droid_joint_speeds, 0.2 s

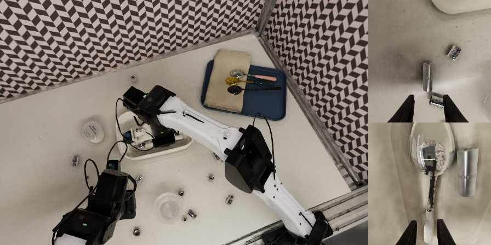R joints 34 145 134 -79 0 -49, 405 -32 35, -2 -1 -100, 99 -12 -2, 24. L joints -35 86 51 -37 -7 -19, 266 139 58, 31 -8 -95, -26 -96 -1, 36. Camera 142 1 766, 37 -15 -92, -35 -94 1

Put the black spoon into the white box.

[-0.04, 0.00, 0.41, -0.41, 0.00, 0.01, 0.74, 0.00, 0.00, 0.00, 0.00, 0.00, 0.00, 0.60]
